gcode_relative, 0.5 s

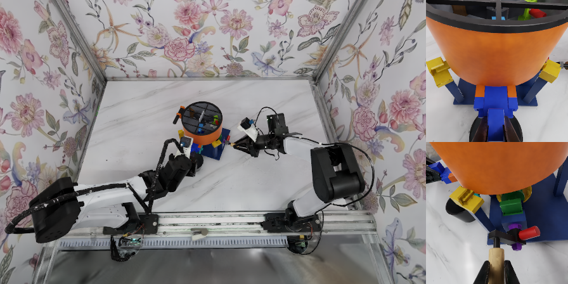R 289 -103 96, 16 86 -49, 90 -32 -28, 14. L 239 79 126, 83 -32 -46, -35 -94 2, 14. Camera -159 4 903, 50 -1 -87, -1 -100 0

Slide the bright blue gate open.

T1 G91 G1 X4.7 Y-2.0 Z-0.5 A0.1 B0.0 C0.1 S0.0
T2 G91 G1 X0.1 Y0.6 Z0.0 A0.0 B0.0 C0.0 S10.9
